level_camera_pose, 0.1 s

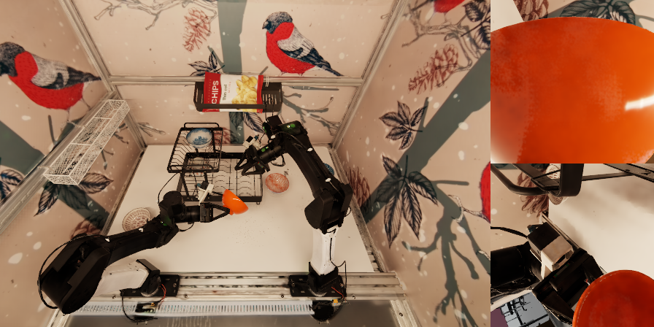R -10 563 454, -80 56 -18, 56 83 10, 39. L -65 666 342, 99 9 12, 13 -91 -39, 48. Camera 861, 1 76 65, 100 -1 0
R498641363420556482556583510039 L484666335599509512513409461048

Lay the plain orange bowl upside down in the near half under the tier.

R503643370423563487560578519040 L475667337598508519513405472005
